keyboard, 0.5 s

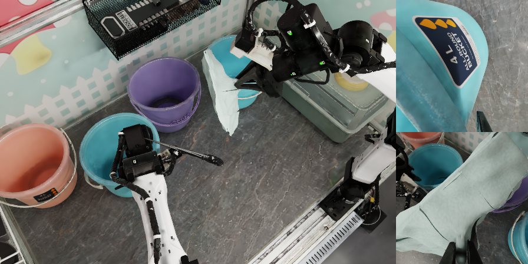R 98 570 478, -76 64 15, 20 0 98, 9. L -159 808 348, -27 91 31, 55 41 -73, 23. Camera 962, 0 86 52, 100 0 0

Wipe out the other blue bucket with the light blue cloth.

R> x9 L> d1 f1 z19
